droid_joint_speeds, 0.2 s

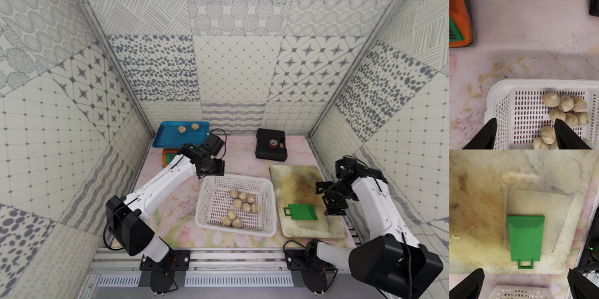R joints -20 74 65 -80 0 70, 189 -371 145, 0 0 -100, -100 1 0, 89. L joints -35 94 90 -63 -5 -29, 321 104 198, 35 -16 -92, -10 -99 13, 64. Camera -46 60 799, 63 0 -77, 0 -100 0

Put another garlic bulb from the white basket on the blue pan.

[0.00, 0.00, 0.00, 0.00, 0.00, 0.00, 0.03, -0.68, -0.17, -0.21, -0.22, 0.15, -0.66, 0.26]
